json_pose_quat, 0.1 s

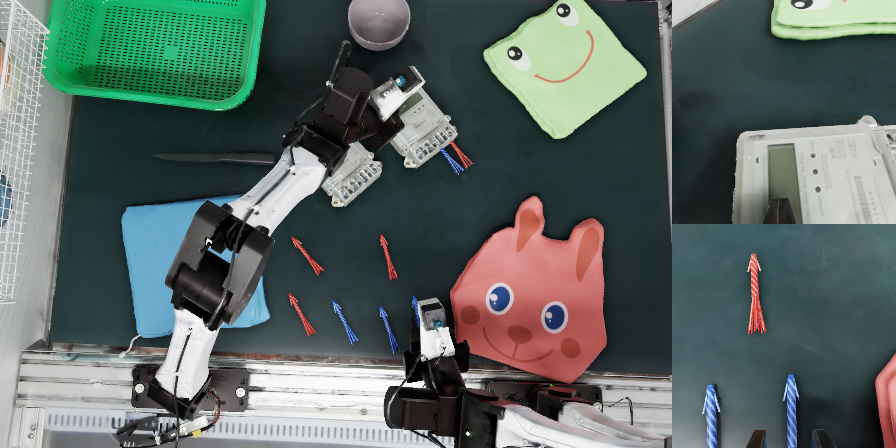R 130 -89 54, 68 17 -71, 23 -97 -1, 26. L 510 -39 64, 48 -66 -57, -81 -58 -1, 0. Camera 175 59 940, 13 1 -99, 4 -100 0
{"right": {"position": [0.130, -0.089, 0.054], "rotation": [0.048, -0.919, -0.105, -0.376], "gripper": 0.026}, "left": {"position": [0.510, -0.039, 0.064], "rotation": [0.207, 0.786, -0.409, 0.414], "gripper": 0.000}}

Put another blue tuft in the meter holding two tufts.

{"right": {"position": [0.129, -0.091, 0.052], "rotation": [0.041, -0.920, -0.108, -0.373]}, "left": {"position": [0.507, -0.037, 0.055], "rotation": [0.207, 0.792, -0.412, 0.400]}}
